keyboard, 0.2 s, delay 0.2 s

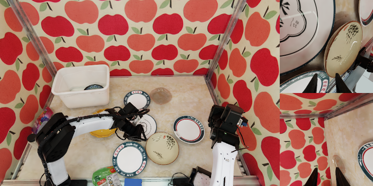R 354 638 431, 21 46 86, -11 89 -45, 32. L 5 791 350, 60 78 -16, 76 -62 -21, 33. Camera 858, -1 76 64, 100 1 0

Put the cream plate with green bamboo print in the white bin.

-
